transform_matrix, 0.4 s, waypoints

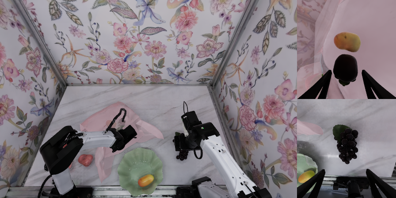R 193 -256 141, 21 1 -98, 5 -100 0, 93. L 302 158 41, 59 46 -66, -10 -77 -63, 70. Camera -127 -62 884, 64 -1 -77, 0 -100 1
right matrix: 0.977 0.046 0.206 0.193 0.045 -0.999 0.008 -0.256 0.206 0.002 -0.978 0.141; gripper: 0.093
left matrix: 0.797 -0.104 0.594 0.302 -0.443 -0.770 0.459 0.158 0.410 -0.629 -0.660 0.041; gripper: 0.070

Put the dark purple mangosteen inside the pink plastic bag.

right matrix: 0.971 -0.045 0.236 0.181 -0.041 -0.999 -0.023 -0.260 0.237 0.012 -0.971 0.130; gripper: 0.094
left matrix: 0.832 -0.324 0.451 0.258 -0.499 -0.792 0.352 0.123 0.243 -0.518 -0.820 0.044; gripper: 0.071
